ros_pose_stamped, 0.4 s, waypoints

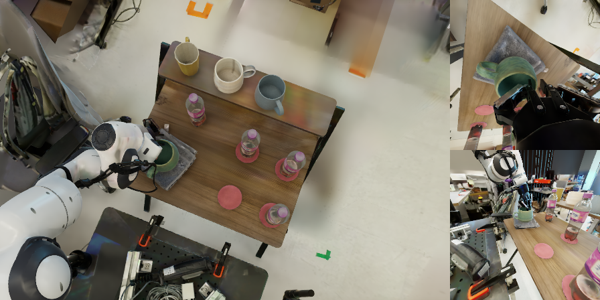R 597 242 101, 31 -12 -94, 85 49 21, 29. Camera 391 -90 1264, 22 10 -97, 40 -91 0
pose: {position: {x: 0.5972, y: 0.2415, z: 0.1007}, orientation: {x: 0.505, y: 0.847, z: 0.026, w: 0.166}}
gripper: {position: 0.0286}

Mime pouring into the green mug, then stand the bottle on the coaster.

pose: {position: {x: 0.5907, y: 0.2429, z: 0.1260}, orientation: {x: 0.505, y: 0.846, z: 0.030, w: 0.168}}
gripper: {position: 0.0435}
